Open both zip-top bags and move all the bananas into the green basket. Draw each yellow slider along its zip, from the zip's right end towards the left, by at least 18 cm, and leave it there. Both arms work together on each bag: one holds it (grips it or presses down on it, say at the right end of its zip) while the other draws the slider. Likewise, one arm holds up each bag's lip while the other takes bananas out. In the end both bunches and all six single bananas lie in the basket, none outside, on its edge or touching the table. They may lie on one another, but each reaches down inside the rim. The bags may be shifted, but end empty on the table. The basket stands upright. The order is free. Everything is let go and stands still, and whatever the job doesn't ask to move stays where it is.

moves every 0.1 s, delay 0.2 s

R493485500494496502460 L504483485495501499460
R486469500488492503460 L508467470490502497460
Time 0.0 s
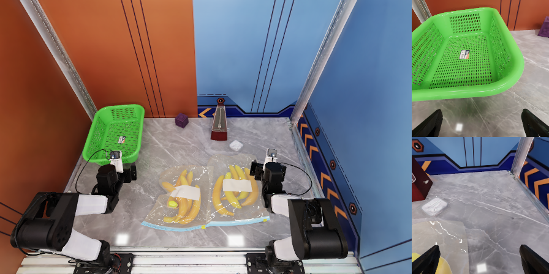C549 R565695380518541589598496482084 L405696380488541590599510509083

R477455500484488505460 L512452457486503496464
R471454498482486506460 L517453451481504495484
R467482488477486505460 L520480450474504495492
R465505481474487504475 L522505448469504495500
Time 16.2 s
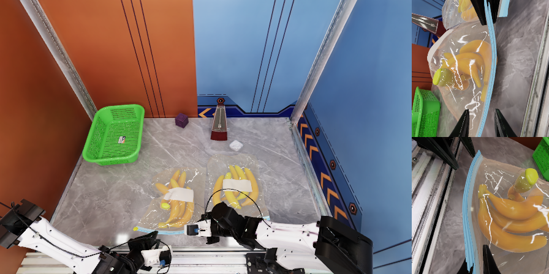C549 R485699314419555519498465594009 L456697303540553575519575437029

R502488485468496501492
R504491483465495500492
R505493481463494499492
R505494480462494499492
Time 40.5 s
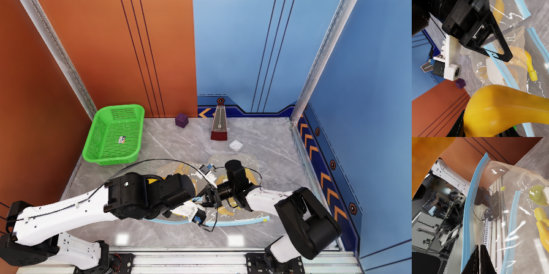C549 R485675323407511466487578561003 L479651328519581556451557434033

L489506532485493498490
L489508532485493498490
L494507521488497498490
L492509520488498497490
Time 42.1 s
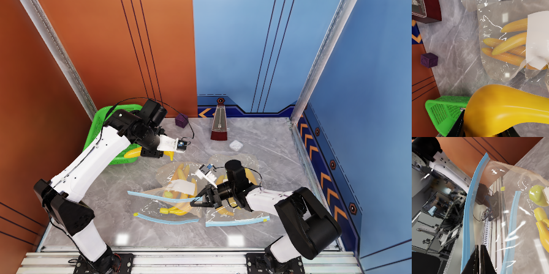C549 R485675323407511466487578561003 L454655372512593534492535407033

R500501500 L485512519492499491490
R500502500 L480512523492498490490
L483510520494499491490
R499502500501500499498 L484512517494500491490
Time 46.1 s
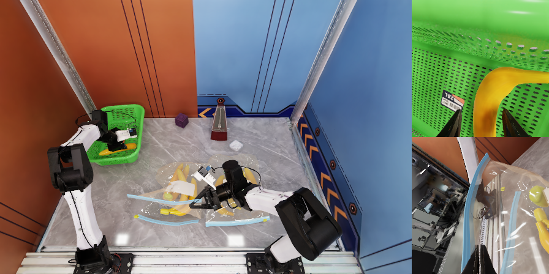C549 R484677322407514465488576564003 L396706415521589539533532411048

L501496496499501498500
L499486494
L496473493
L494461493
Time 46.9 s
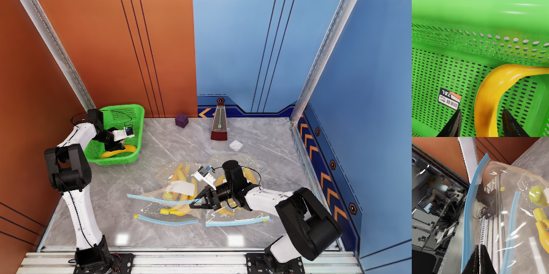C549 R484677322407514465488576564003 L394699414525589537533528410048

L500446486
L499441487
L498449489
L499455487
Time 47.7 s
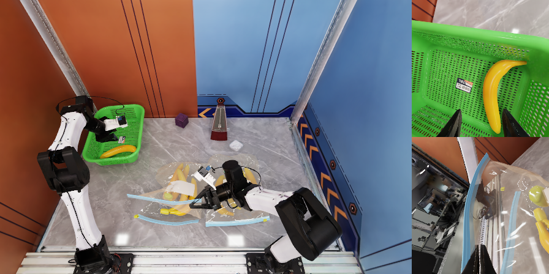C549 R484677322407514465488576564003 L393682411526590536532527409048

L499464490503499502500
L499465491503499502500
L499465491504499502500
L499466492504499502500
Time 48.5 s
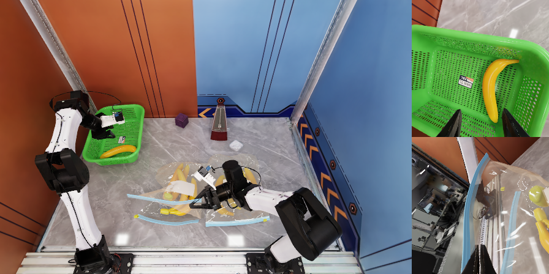C549 R484677322407514465488576564003 L393675409526590536532527409048

L499478494503499502500
L499478494503499502500
L499479495503499502500
L498482497503500502500
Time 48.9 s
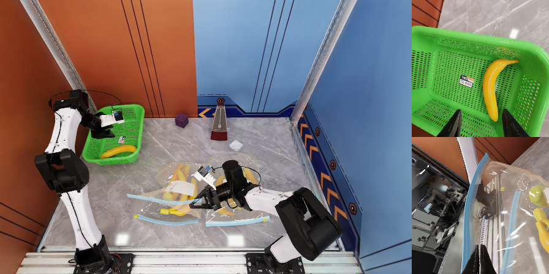C549 R484677322407514465488576564003 L393673408526590536532527409048

L498490499
L498500500
L498506500
L499506500
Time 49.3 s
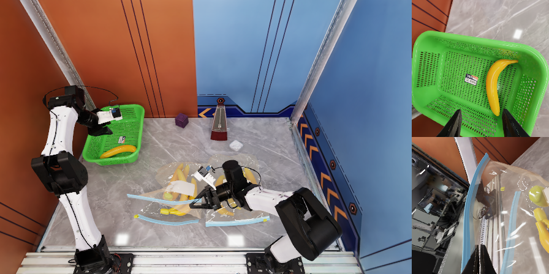C549 R484677322407514465488576564003 L393668407525589539532531410048

L499506501
L499505501
L500505501
L500505501
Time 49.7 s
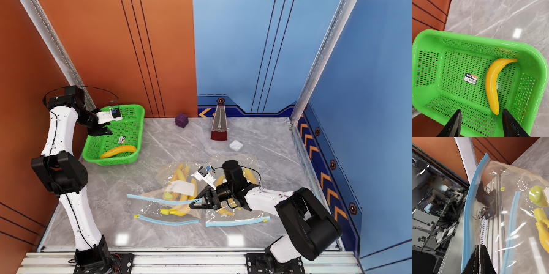C549 R484677322407514465488576564003 L393668407524589539532530410048

L500505501
L500505501
L500505501
L511500492499501501488
L522495483498503502488
L531487475497504503494
L529474480501504503500
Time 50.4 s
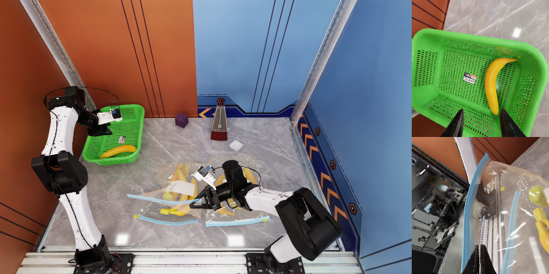C549 R484677322407514465488576564003 L393672405524591535532526409036

L532469476502504504500
L530474469500503504500
L532480464498503504500
L527483471499503503500
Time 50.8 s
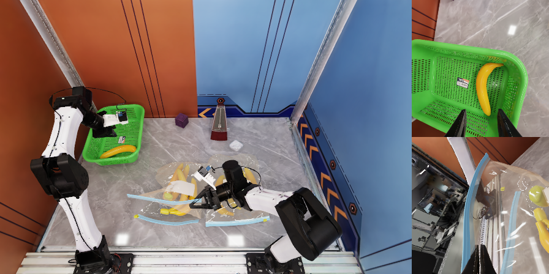C549 R484677322407514465488576564003 L403666398522592533525527407036

L526483470499502503500
L526485468499502503500
L530485462498503504500
L525485469499502503500
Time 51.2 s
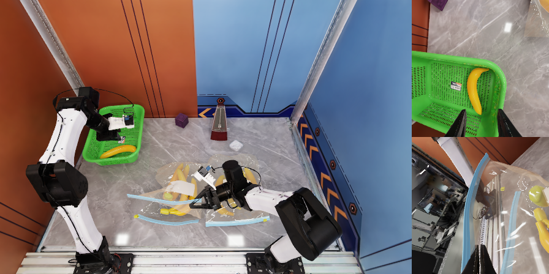C549 R484677322407514465488576564003 L412663390520593530519526405036

L523485468500502503500
L523488465500502503500
L526489459499503504500
L523488467500502503500
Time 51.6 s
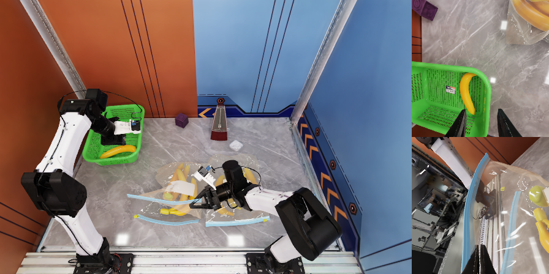C549 R484677322407514465488576564003 L418660382518594528515525404036

L521487467500502502500
L519491465500502502500
L522493459499502503500
L520492465
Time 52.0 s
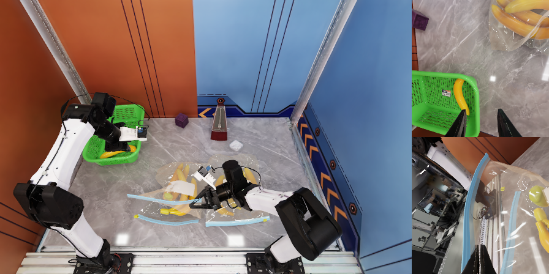C549 R484677322407514465488576564003 L426658373517595527509526404036

L518491465501502501500
L517493463501502501500
L520495457500503501500
L517493465
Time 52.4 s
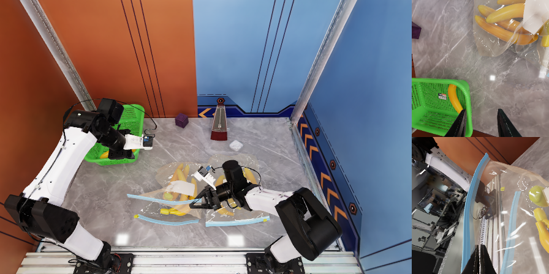C549 R484677322407514465488576564003 L433656362516595526504525403036

L514493465501502500500
L514496463501502500500
L517498456500504500500
L513496463
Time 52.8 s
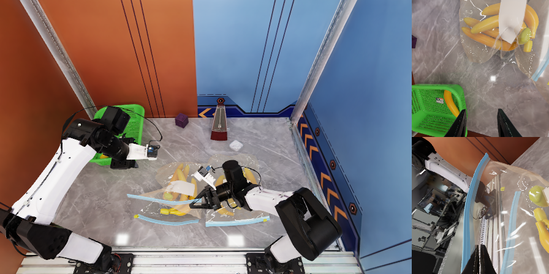C549 R484677322407514465488576564003 L440655350518595526497526404036

L510497464501502499500
L509500462501502500500
L512502455501504499500
L508499465502502499500
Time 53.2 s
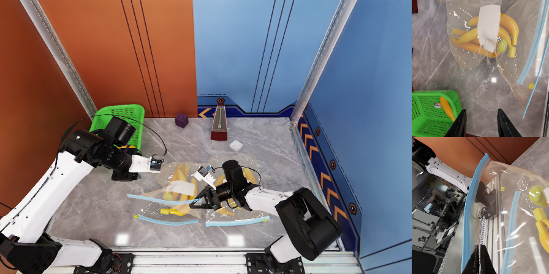C549 R484677322407514465488576564003 L445654340519595525492527404036

L505501465502502498500
L504505464502503499500
L506509457502505498500
L504505468503503498500
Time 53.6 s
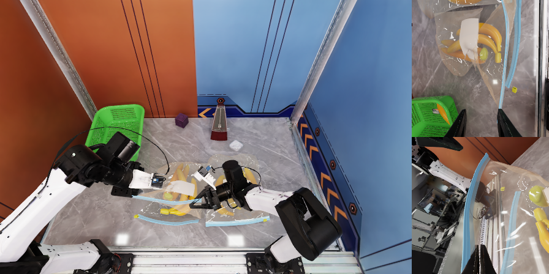C549 R484677322407514465488576564003 L448656325522594524483528406036

L503512474505502497500
L504520477507502498500
L505528473509504498500
L506531484512502497500
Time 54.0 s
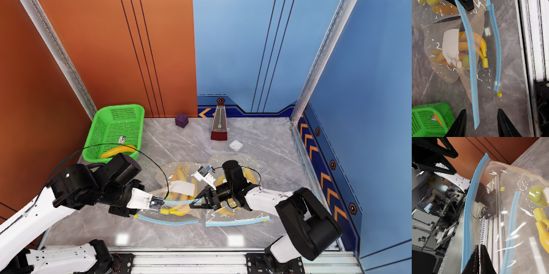C549 R484677322407514465488576564003 L449660315524594525476530408036

L507533498515498496500
L509536507517496496500
L511536514518496496500
L512534519519495495500
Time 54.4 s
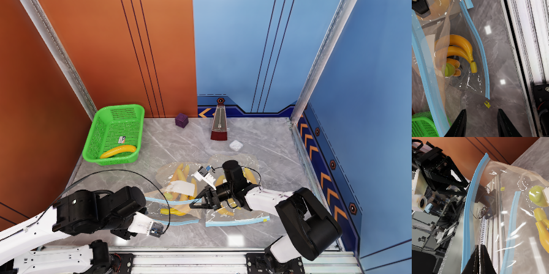C549 R484677322407514465488576564003 L449676309523592533468539414036

L512530522520495494500
L512520519517496493500
L510514518515496492500
L509510517514496492500
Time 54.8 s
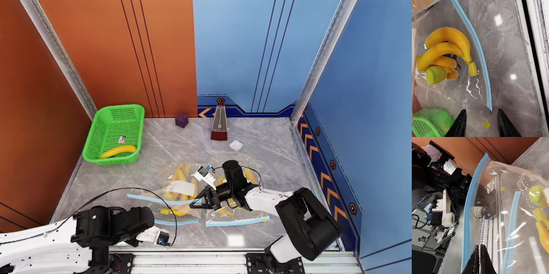C549 R484677322407514465488576564003 L450689312520587546468550419036

L507510515512496493500
L506509513510497495500
L505506511509498495500
L505505510508498495500
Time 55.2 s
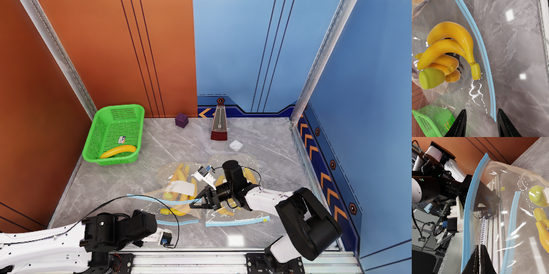C549 R484677322407514465488576564003 L450694316520582554471557423036

L503504509508498496500
L503503508507499497500
L503503508507499497500
L503504507506499497500
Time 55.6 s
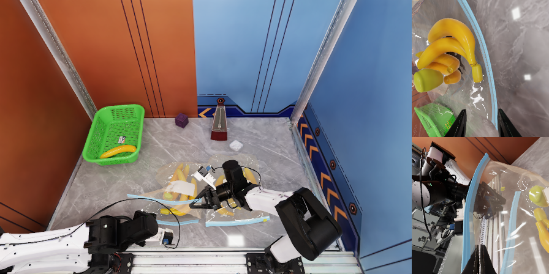C549 R484677322407514465488576564003 L450697317520580557472560425036

L502503506506499498500
L502500505505499498500
L503498504504499498500
L502497503503499498500
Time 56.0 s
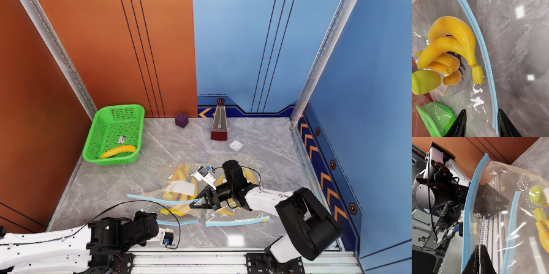C549 R484677322407514465488576564003 L450699318520578559473563427036

L502498503503499498500
L502498503503500498500
L501498502503500498500
hold
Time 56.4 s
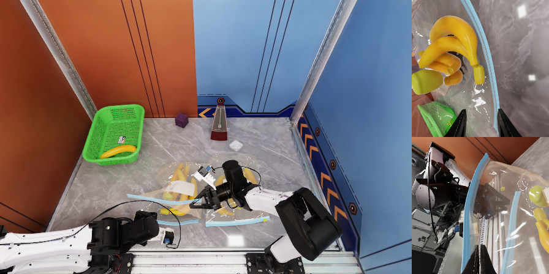C549 R484677322407514465488576564003 L451698319520577560473564428036

L501498500
hold
hold
hold
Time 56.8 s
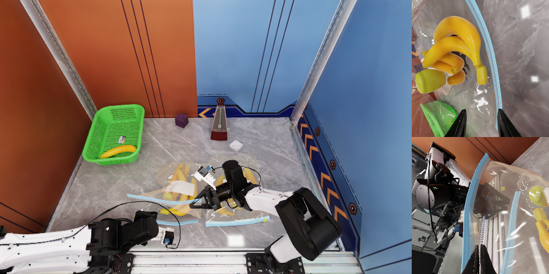C549 R484677322407514465488576564003 L451698319521575562474566429036

hold
L501504502502499500500
L503508504504499500500
L504511507506499500500
L506511508508498499500
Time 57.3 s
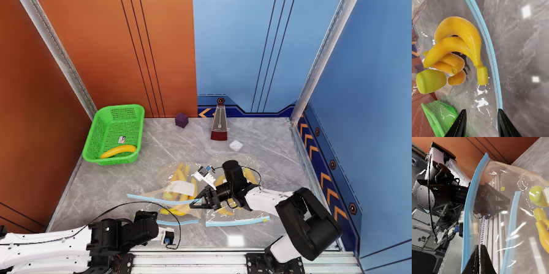C549 R484677322407514465488576564003 L451699320521574563474567430036

L508509509509498498500
L509507510510499497500
L509506511510498497500
L510506511510498497500
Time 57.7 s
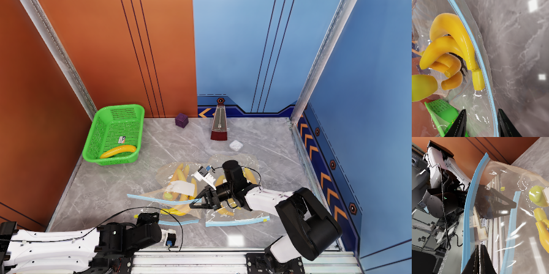C549 R484677322407514465488576564003 L452704321519570568473571435036

L511505511510499497500
L510505511510499497500
L510506515508499497500
L512508518507499497500
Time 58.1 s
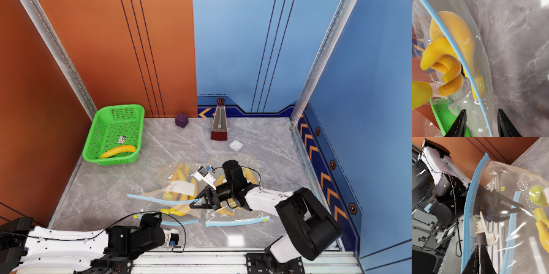C549 R484677322407514465488576564003 L453709324519564575473577441036

L513509522505500496500
L512508524504500496500
L513505521503501495500
L513504515501502496500
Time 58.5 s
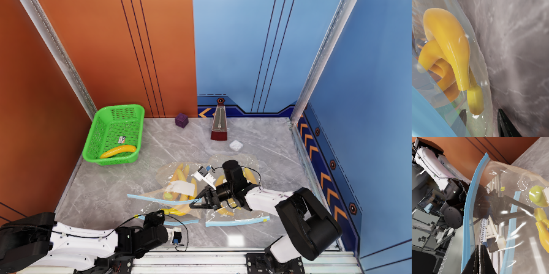C549 R484677322407515466488576564003 L454713329517560578474579444036

L510504507499503498464
L506504502498503499464
L504503501498502499484
L504503500498502499485
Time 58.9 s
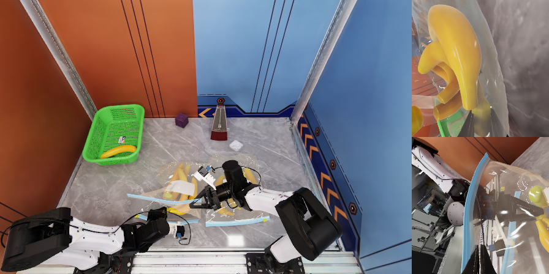C549 R484677322407515466488576564003 L456713333519558579476581447016

L504503500498502499485
L504503500498502499485
L503503500
L502502500
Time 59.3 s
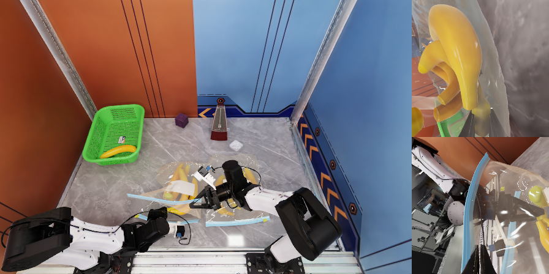C549 R484677322407515466488576564003 L456713333519558579476581446016

L502502499
L502501499
L502496494499499499490
L502491489498498498490
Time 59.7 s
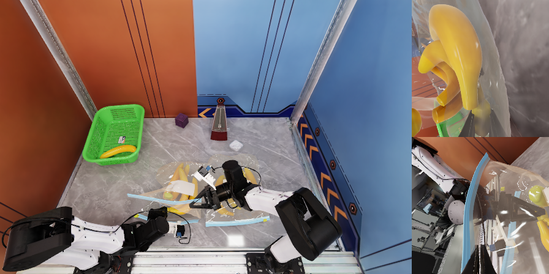C549 R484677322407515466489576564003 L456714333519558579477581446016

L501489481497497498490
L500487474497496498490
L500490468497497498490
L499491465497497497490
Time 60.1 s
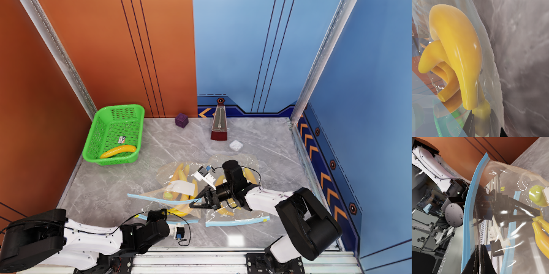C549 R484677322407515466489576564003 L457712327520561577477579443016

L495492461497498496490
L493493459497499496490
L491494469498498497490
L489493470498498498490
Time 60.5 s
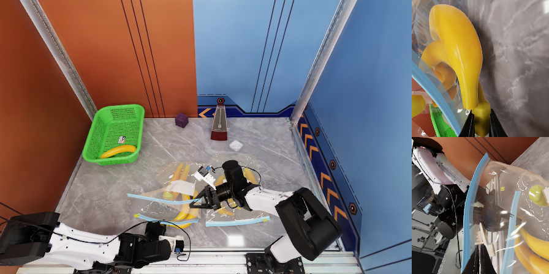C549 R484677322407515466489576564003 L458712315524563573476577441016

L486493468499499498490
L485493473500499499490
L483492474501498500490
L484489471500498500490
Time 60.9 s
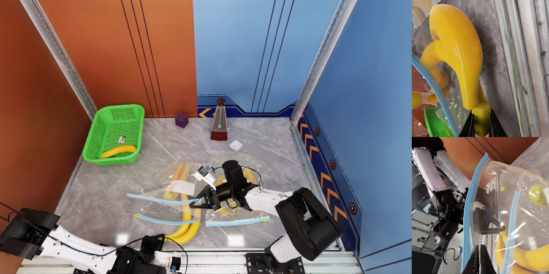C549 R484677322407515466489576564003 L458712303530566569476575439016

L485489473
L487485473500496499490
L490482471499494498490
L492479471499494497490
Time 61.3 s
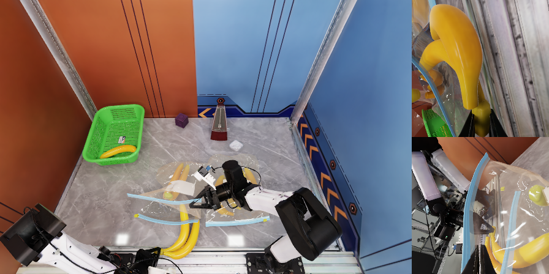C549 R484677322407515466489576564003 L456710289533569565474572436015

L491481483501494498490
L493479493504493497490
L495477498505494498490
L499475497506496497490
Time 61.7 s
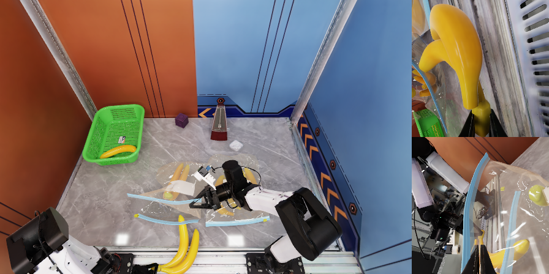C549 R484677322407515466489576564003 L456708280531572562478569431015

L501476498506497497490
L500478501507497498490
L499480502507498499490
L499481503507499499490
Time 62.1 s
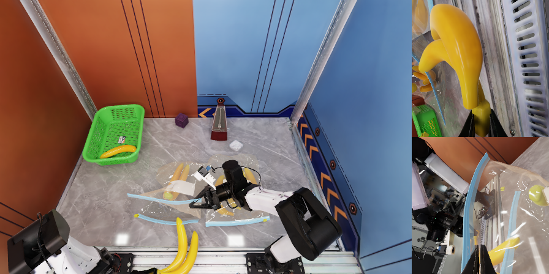C549 R484677322407515466489576564003 L457704276531573561481568429015

L499481503507499498490
L499481503507499498490
L500481503507499498490
L499483505507500498490
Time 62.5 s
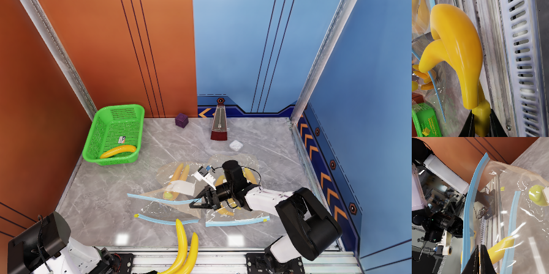C549 R484677322407515466489576564003 L457703274531573561483567428015

L499484507508500499490
L498486509508500499490
L498486509508500499490
L498486509508501499490
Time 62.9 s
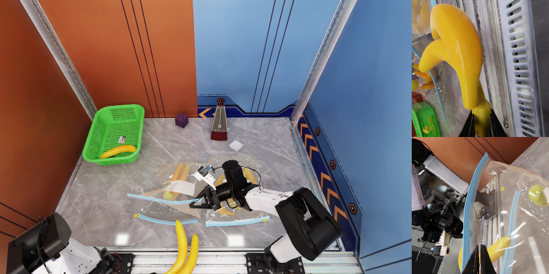C549 R484677322407515466489576564003 L458702273530573561483567428015

L498486509508501499490
L499487508507501499490
L500489508506501499490
L500492507505501499490
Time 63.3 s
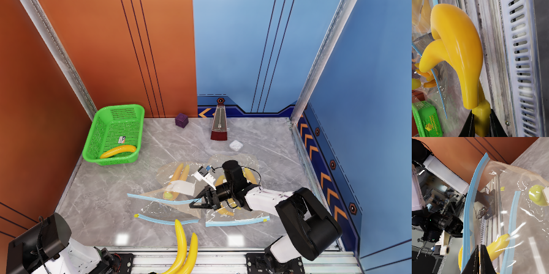C549 R484677322407515466489576564003 L457701273530572562484568429015

L500495505504501499490
L500497502
hold
hold
